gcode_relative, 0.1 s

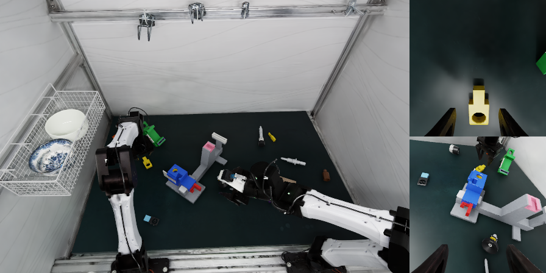R 233 -5 172, 46 71 -53, 89 -36 27, 69. L 461 354 47, 11 6 -99, 50 -86 0, 53. Camera -129 82 875, 64 -2 -77, -4 -100 -1

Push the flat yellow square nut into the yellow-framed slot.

T1 G91 G1 X0.0 Y0.0 Z0.0 A0.0 B0.0 C0.0 S69.4
T2 G91 G1 X-0.4 Y-0.1 Z-0.1 A0.0 B0.0 C0.0 S53.8
